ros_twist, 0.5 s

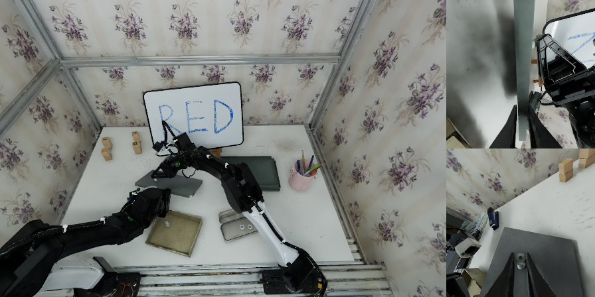R 384 199 86, -22 90 -38, 85 -1 -52, 15. L 299 134 85, 82 -22 -53, 51 -14 85, 13. Camera -146 -66 863, 65 -2 -76, -2 -100 0

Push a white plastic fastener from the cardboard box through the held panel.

right_twist: {linear: {x: -0.005, y: 0.003, z: -0.014}, angular: {x: 0.00, y: 0.00, z: 0.00}}
right_gripper: {position: 0.000}
left_twist: {linear: {x: 0.000, y: 0.000, z: -0.001}, angular: {x: 0.00, y: 0.00, z: 0.00}}
left_gripper: {position: 0.000}
